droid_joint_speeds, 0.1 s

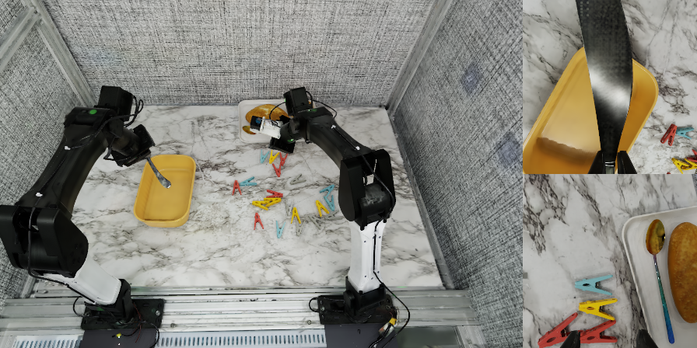R joints 18 119 99 -39 -17 -58, 483 -99 123, 40 42 -82, 92 -24 32, 35. L joints -5 93 90 -64 4 -38, 371 259 202, 38 -9 -92, 47 -83 28, 10. Camera -158 -32 886, 56 -3 -83, -2 -100 2

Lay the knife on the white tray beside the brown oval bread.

[0.64, -0.48, -0.27, -0.07, 0.49, 0.96, 0.58, -0.34, 0.60, 0.50, -0.21, 0.04, -0.94, 1.00]
